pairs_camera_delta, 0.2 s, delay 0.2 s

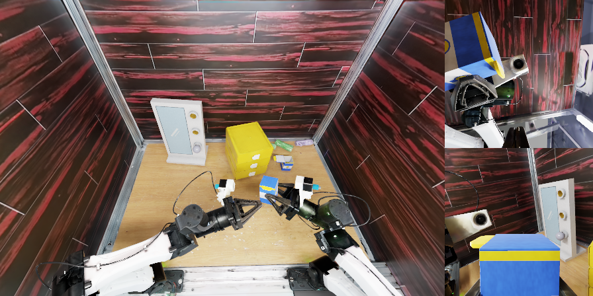R 164 144 608, -87 -44 21, 44 -53 73, 49. L 101 165 526, 94 -34 2, -21 -61 -76, 0. Camera 882, 1 -66 -75

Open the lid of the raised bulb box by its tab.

R: position x=+3 y=-9 z=-45 rotation rx=+9.2 ry=-8.6 rz=-4.1 grip=-2 | L: position x=+10 y=-4 z=-2 rotation rx=-1.6 ry=+3.1 rz=-2.5
